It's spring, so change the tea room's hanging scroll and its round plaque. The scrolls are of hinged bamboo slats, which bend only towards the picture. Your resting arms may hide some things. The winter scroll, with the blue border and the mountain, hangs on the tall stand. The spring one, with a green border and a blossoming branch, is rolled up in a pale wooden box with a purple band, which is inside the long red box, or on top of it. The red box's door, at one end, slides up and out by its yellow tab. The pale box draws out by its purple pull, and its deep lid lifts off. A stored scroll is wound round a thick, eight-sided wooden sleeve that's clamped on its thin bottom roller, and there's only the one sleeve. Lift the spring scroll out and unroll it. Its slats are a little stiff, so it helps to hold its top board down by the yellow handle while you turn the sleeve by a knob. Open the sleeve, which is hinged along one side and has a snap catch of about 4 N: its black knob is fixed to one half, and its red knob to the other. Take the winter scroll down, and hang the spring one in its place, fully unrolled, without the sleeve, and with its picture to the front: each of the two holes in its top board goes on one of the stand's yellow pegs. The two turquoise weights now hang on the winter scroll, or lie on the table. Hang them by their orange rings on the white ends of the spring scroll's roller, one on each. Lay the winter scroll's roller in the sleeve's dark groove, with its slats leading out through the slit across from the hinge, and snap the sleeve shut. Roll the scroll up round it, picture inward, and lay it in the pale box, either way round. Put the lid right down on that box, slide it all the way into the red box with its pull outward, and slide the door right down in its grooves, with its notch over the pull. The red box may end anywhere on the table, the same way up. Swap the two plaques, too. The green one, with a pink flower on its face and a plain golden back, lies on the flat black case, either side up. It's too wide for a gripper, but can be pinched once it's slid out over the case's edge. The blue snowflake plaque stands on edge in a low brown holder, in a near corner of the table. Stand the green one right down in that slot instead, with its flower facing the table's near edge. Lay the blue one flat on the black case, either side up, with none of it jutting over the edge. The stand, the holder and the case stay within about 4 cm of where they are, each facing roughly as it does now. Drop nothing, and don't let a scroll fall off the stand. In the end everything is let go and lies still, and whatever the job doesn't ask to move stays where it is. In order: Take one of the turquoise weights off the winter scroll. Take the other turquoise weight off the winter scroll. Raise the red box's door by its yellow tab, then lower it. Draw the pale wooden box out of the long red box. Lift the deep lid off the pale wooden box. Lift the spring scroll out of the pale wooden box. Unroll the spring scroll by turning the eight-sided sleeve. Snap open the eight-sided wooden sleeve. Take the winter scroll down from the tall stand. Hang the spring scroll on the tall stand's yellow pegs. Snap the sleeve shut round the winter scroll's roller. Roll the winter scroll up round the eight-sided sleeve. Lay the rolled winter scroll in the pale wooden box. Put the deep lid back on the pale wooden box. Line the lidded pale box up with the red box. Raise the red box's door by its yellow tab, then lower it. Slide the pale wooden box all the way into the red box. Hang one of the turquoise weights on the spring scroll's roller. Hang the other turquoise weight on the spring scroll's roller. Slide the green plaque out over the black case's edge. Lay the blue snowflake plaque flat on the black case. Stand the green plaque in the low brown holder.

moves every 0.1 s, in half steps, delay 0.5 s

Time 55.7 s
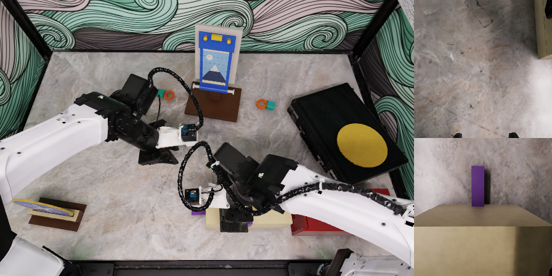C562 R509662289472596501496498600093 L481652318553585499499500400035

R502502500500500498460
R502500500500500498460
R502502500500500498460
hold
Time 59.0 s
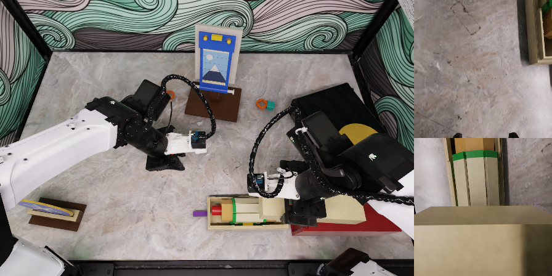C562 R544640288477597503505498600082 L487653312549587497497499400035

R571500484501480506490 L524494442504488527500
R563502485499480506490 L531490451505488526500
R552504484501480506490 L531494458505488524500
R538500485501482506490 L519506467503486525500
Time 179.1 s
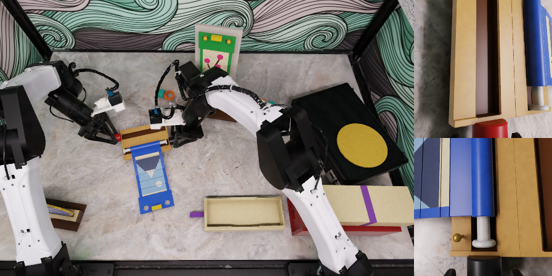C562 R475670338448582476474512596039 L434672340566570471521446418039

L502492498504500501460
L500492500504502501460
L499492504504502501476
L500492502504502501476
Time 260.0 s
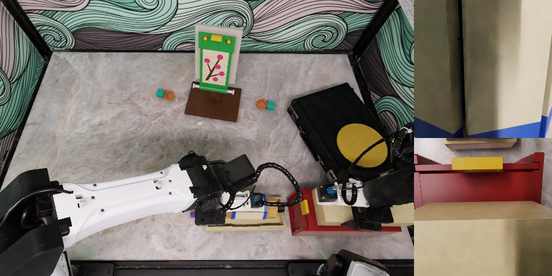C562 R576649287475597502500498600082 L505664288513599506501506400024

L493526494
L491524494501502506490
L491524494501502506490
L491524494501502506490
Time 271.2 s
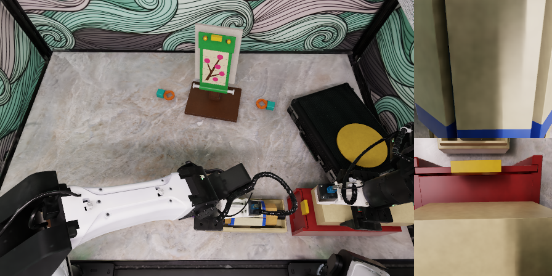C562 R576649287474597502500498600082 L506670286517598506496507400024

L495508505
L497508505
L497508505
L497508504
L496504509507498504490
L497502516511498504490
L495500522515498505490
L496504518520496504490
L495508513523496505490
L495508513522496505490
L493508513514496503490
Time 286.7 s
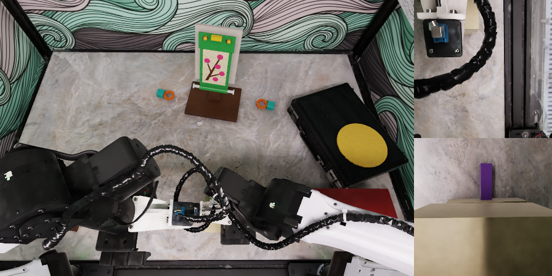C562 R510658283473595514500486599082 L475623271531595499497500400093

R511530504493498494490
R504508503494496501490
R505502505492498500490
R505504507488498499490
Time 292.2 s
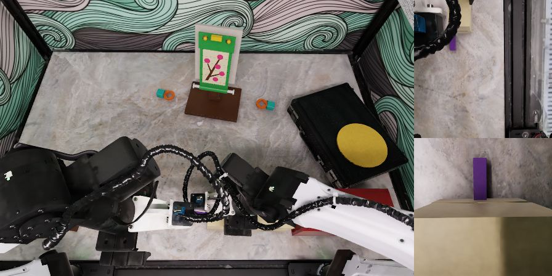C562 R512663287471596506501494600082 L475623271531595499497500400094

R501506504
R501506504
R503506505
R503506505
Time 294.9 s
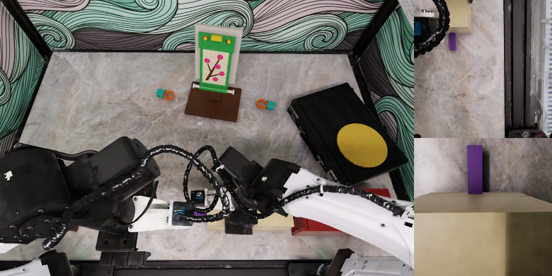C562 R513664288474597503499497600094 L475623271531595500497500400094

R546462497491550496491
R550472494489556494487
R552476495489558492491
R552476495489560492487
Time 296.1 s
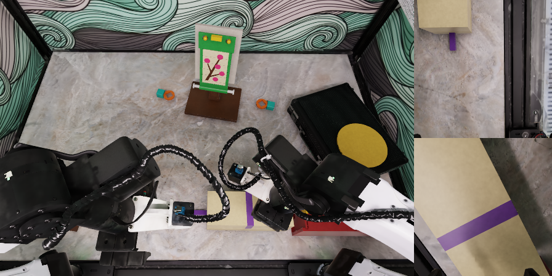C562 R532647286480598509554504584055 L475623271531595500497500400094

R529480500499536496492 L561538529503498495500
R533478501499540496495 L567548532
R535476499499540496494 L569558531
R539476500497542495494 L568560528
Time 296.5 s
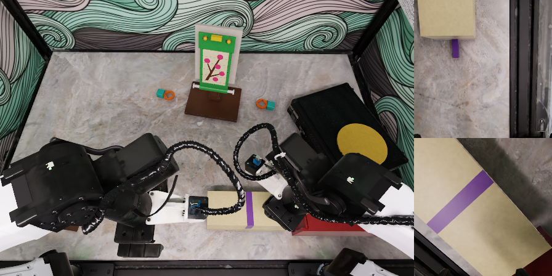C562 R538645285484598509570505571047 L482629275529596498497499400094

R537478500497540495500 L562554525
R535480499497540493500 L564550528503498495500
R533480499497538493500 L564546528503498495500
R531482498497534493500 L560542527
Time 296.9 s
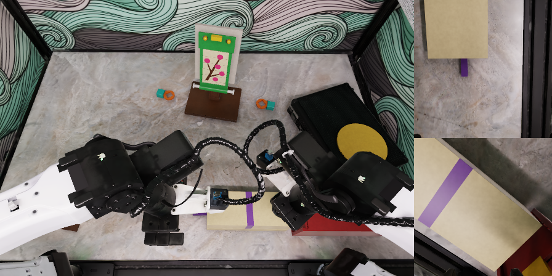C562 R541643285486599510580505560038 L489635279530595498498499400094

R529482500499530496500 L555530522
R531482498499534496500 L540510514505498495500
R533480499499536496500 L531494509506500493500
R531480500499534494500 L522486505505500495500
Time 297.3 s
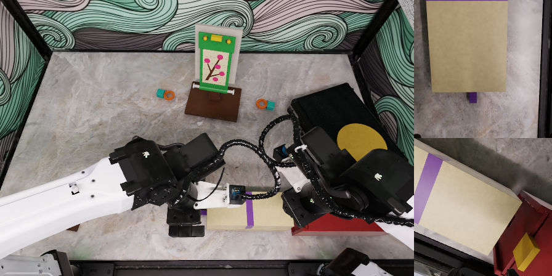C562 R547640285490599510591505542034 L499646284530596498498498400094

R525484499499526494500 L516488503
R522484501499524494500 L514488501
R522484503499526494500 L512492501
R521484506499526494500 L508494500
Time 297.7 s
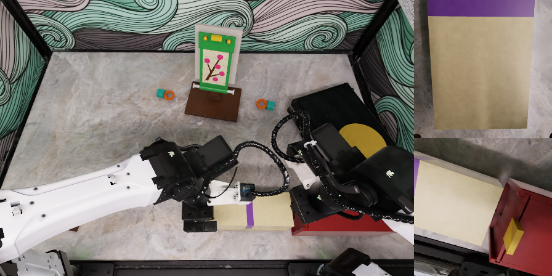C562 R551639285493599510596504527034 L503652287530596498499498400094

R521484506499526494500 L504498501
R521486506497526493500
R518490504499518496500
R512494502499512496500
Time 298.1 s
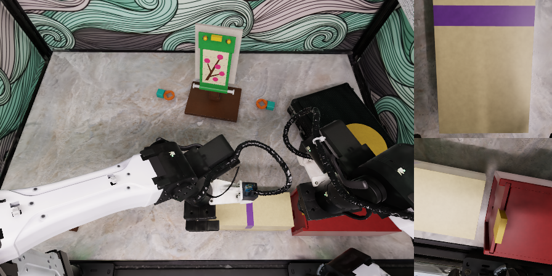C562 R554637285495599509599503516034 L505651287531595499498499400094

R508496502499506496500
R506496501501504496500
R505496503501504496500
R505496503501504496500
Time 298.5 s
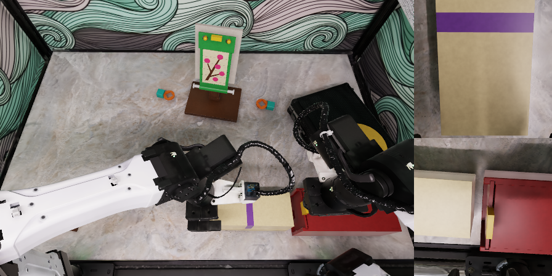C562 R556635286497600509600503505034 L505651287531595500499500400094

R505496503
R504496503
hold
hold
hold
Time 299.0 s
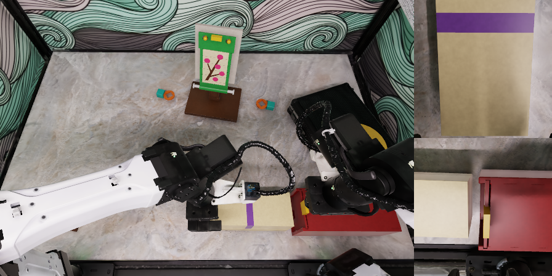C562 R557635286498600509600502503034 L505651287531595500499500400094

hold
hold
L504516499
L510532500500504500500
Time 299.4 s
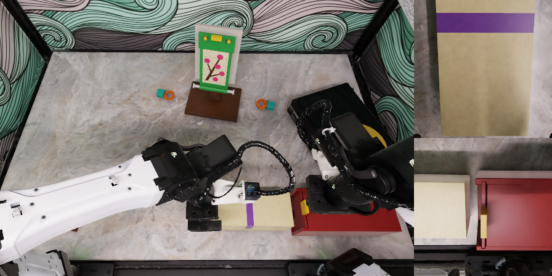C562 R557635286499600509600501502034 L505651287531595500499500400094

L508530500
L502526498
L500522498
L502526498
L503534496
L503538496
L505554495
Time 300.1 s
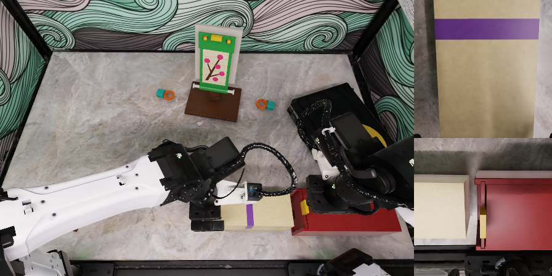C562 R557635286499600509600501502034 L507653287531595500498500400094

L509564496
L507558495
L509552498
L510540500
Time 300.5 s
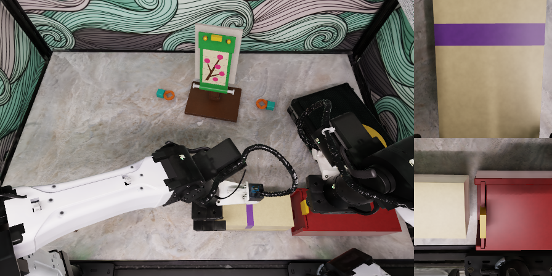C562 R557635286499600509600501502034 L508656288532595500498500400094

L508540500
L504540499
L500534498
L500530498
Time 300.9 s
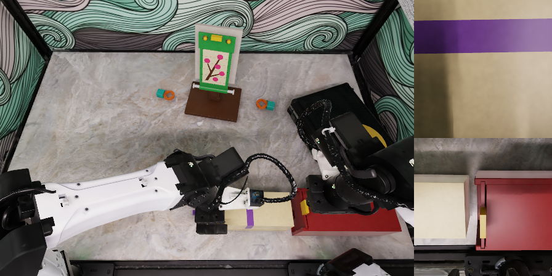C562 R557635286499600509600501502034 L510663287530595499496500400094

L498528498
L496530497
L495532497
L495530497
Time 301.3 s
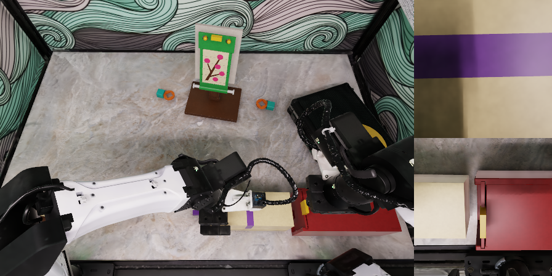C562 R557635286499600509600501502034 L512668287532595499496500400094

L493524496
L491518496
L489514496500498502494
L489514496500498502494
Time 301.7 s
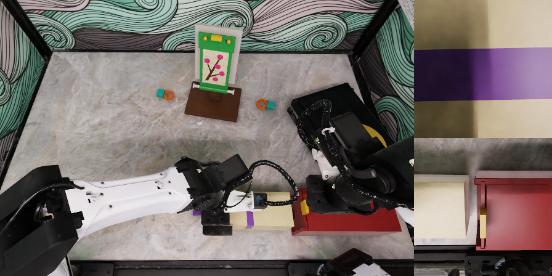C562 R557635286499600509600501502034 L513670287532595499496501400094

L489514496
L490512500
L492510500
L493508503
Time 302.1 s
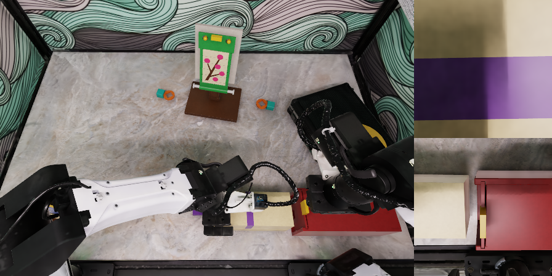C562 R557635286499600509600501502034 L514671287532595499497500400092

L493508503502500502491
L493508503502500502491
L493510503499500504493
L494512501499500504495
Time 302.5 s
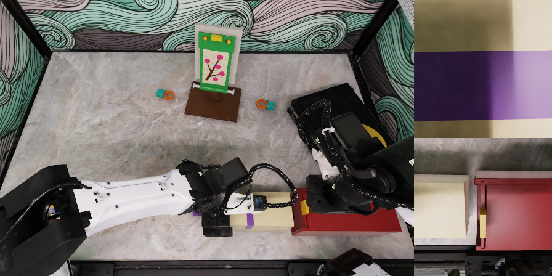C562 R557635286499600509600501502034 L513672286532595498497499400089

L494512501499500504495
L494512499499500504495
L494512501499500504460
L494512501
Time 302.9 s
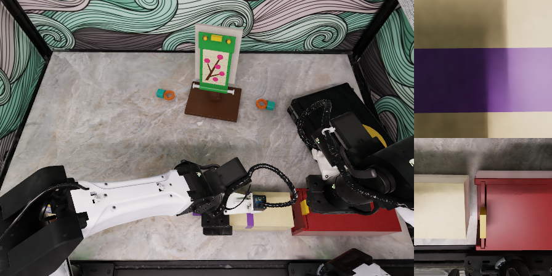C562 R557635286499600509600501502034 L513671286533594499497500400084

L494512501
L494512499
L494512499
L494512501
L494512501
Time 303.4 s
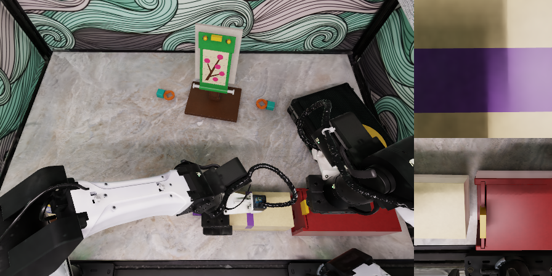C562 R557635286499600509600501502034 L513671286533594499497500400084

L494512501
L494512499
L494512499
L494512499
L494512501
L494512501
L494512501
L494512499
L494512499
L494512499
L494512501
L494502499
L494492499
L501484496498498500490
L510476492498496498490
L508476493
L508478493
L508478493
L508478493
L508478493
L508478493
L507480495
L509480498
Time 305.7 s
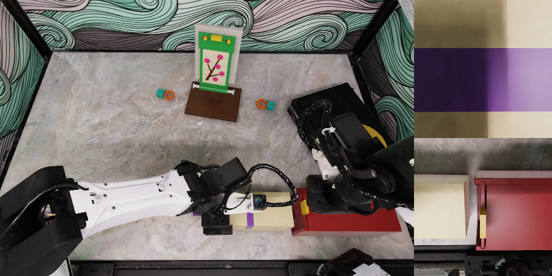C562 R557635286499600509600501502034 L513671287533594500498500400083

L508480500
L508482502
L508484502501502494490
L508484502501502494490
L510486502501502494490
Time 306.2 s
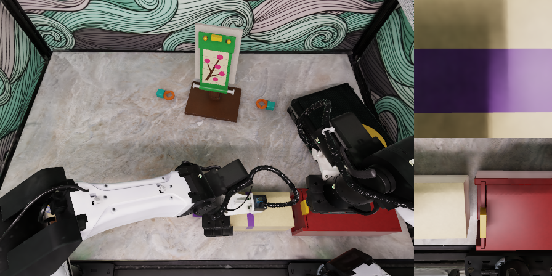C562 R557635286499600509600501502034 L513671286532595500500500400083

L514488503502502492490
L515488505502502492490
L515490505502502492490
L515490505502502492490
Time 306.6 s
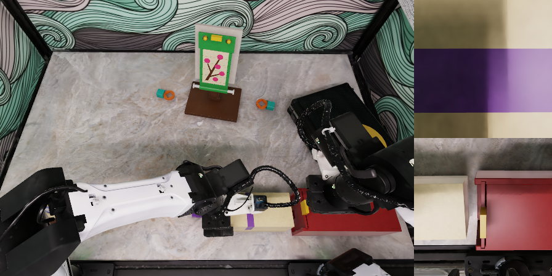C562 R557635286499600509600501502034 L513670285530595499500499400083

L515490505502502492490
L515490505502502492490
L513490505502500492490
L509494504
L505496503
hold
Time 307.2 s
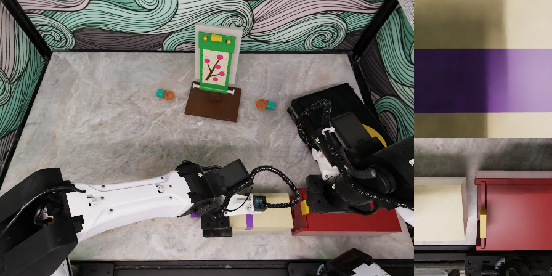C562 R557635286499600509600501502034 L512670285530595499500499400083

L498504500
L498504500
L498504500
L498504500
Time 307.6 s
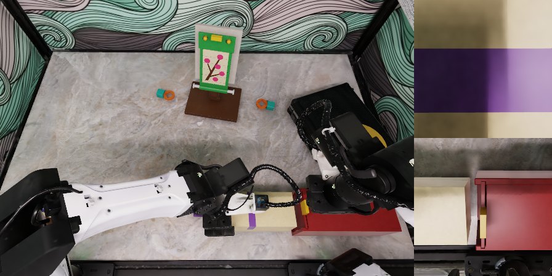C562 R557635286499600509600501502034 L514668286534594500499500400083

L498504500
L498504500
L498504500
L498504500
L500504498
L503504496
L502504498
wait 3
L508502500
L516502499
L522504501
L521510498
L509518496496498507490
L501520496496498507490
L495518495496498507490
L497524495498498508490
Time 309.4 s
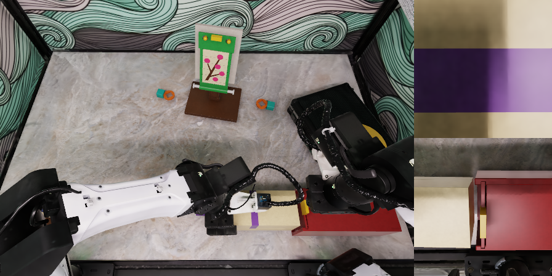C562 R557635286499600509600501502034 L517666286536593501499501400083

L497530495498498508490
L496530497498498508490
L498532500499498506490
L500532500
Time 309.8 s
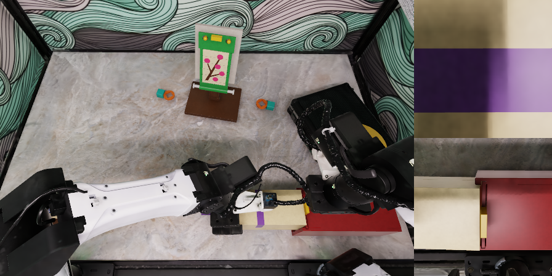C562 R557635286499600509600501502034 L519666286536593500499501400083

L500530500
L498528500
L498526500
L498526500
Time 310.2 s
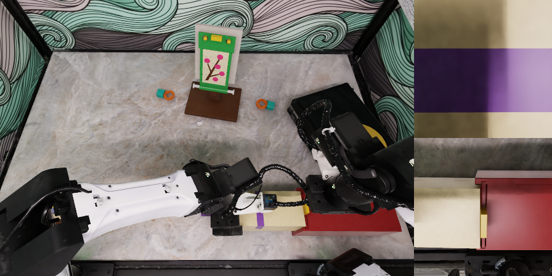C562 R557635286499600509600501502034 L519668286535594500499500400083

L498526500
L498526500
L498524500
L496518499
L496510499
L496506499
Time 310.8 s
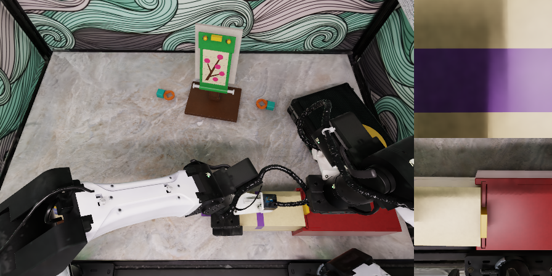C562 R557635286499600509600501502034 L519669286535594500499500400083

L494506499
L494506499
L494506499
L496506499
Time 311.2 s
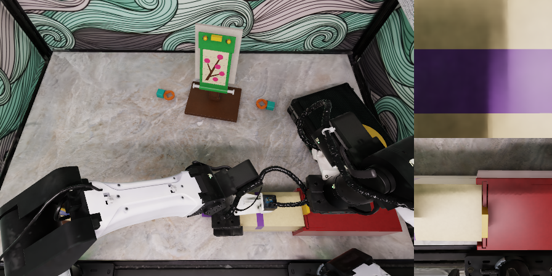C562 R557635286499600509600501502034 L519671286534594499499500400083

L494506499
L496506499
L496506499
L494506499
L494506499
L494506499500500502514
L496506499500500502512
L496506499500500502511
L481512494496500509500
L471516492495500513500
L470516490495500515500
L460498487495500513500
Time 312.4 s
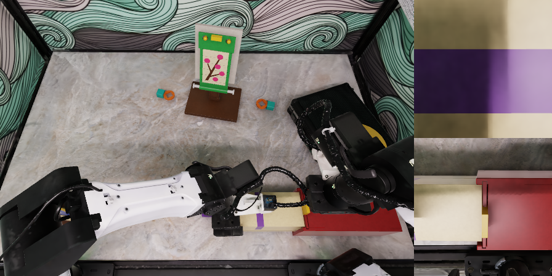C562 R557635286499600509600501502034 L521670287537593501500501400093

L452480486496500511500
L449448489499500506500
L454414494
L464414498
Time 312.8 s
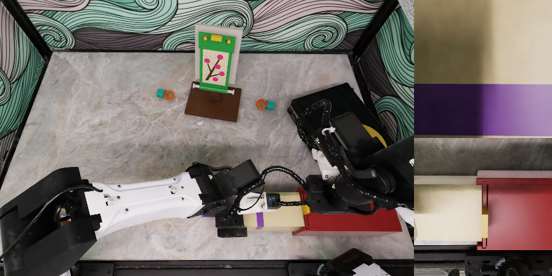C562 R557635286499600509600501502034 L522670287538592501500502400093

L473412502
L482414507
L490416508
R498516508508500500500 L493422513501502488490
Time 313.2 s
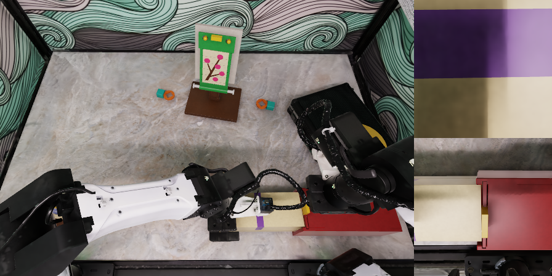C562 R557635286499600509600501502034 L515667284533594499500499400093

R497534516516502499500 L488438516501502478490
R504552503521502498500 L477466514501502465480
R507560487525504499500 L469490510501504457485
R508540491521504498500 L468504506502506449478
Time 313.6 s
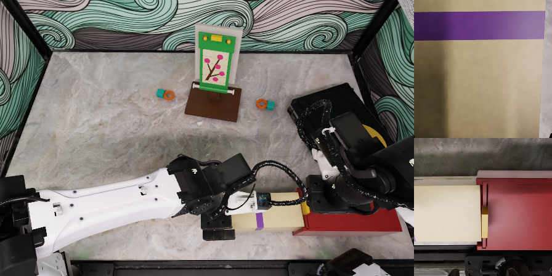C562 R557635286499600509600501502034 L513658284533594500500500400093

R506520501515506499500 L478498510506508440485
R505526517509506498500 L485490513510508435480
R505546517503506496500 L491484514510510433487
R505554513501504494500 L492482517512510431490
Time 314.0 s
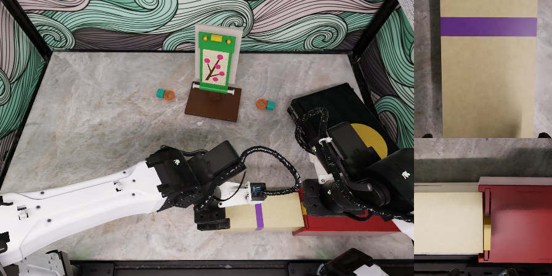C562 R557641285498599516600501503034 L507653285542591499502498400070

R505546513 L490482516514510431500
R505532515505502497500 L491484512515510440500
R506522511 L499480512517512448500
R507518508 L508474512519512457500
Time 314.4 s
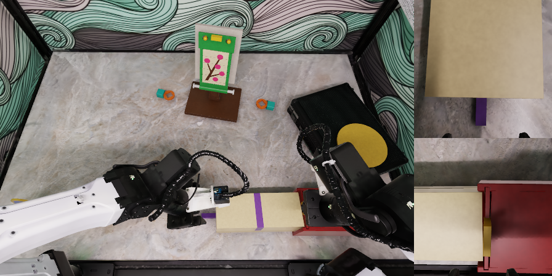C562 R557644285497598522600503502034 L497661285559580498504495400044

R507516506 L506478509518512465500
R507518504 L503486507514510472500
R510516502 L501488506511508476500
R510516500 L501488506510508480500
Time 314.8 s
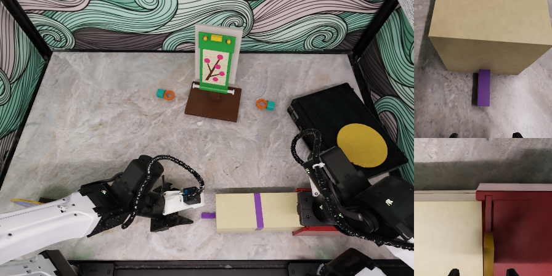C562 R557649286497598522600503502034 L490666285576565499504493400040

R510516500 L501488506510508482500
R511516498 L499490506510506482500
R511516498 L497494504510506484500
R511514498 L500492502509506486500
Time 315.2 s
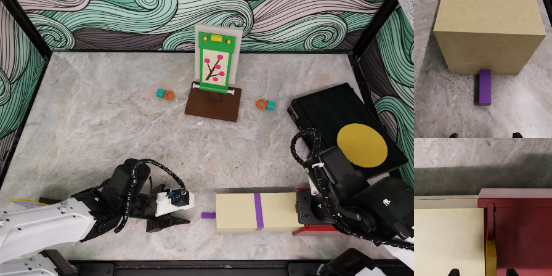C562 R556650287497597523600503501034 L489667285582557499502496400040

R509514498 L505484505511506488500
R509512498 L507480508510506490500
R509512498 L505484505508504491500
R509510498 L505486505508504491500
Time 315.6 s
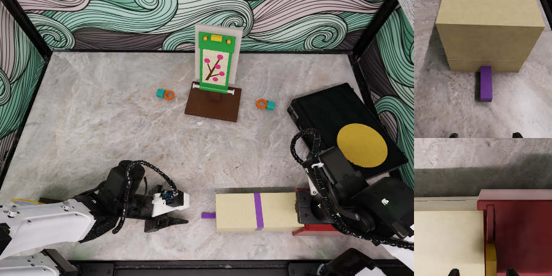C562 R556651287497597523600503501034 L488669285585553499502496400040

R506506501 L505486505508504493500
R504502501 L504488503505504495500
R502500502500500500466 L502494502
R500500500500500500466 L502494502
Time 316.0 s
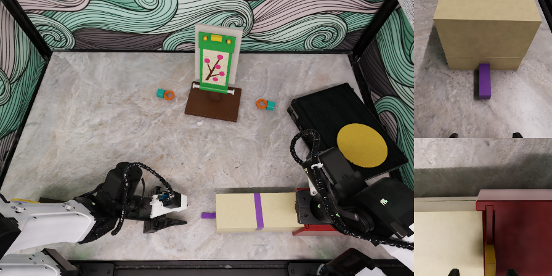C562 R557652287497597523600502501034 L488668285586551499501497400040

R500500500500502500487 L502496502
R498500500500500500493 L502496502
R500500500500500500493 L502496502
R500500500500502500493 L502496502
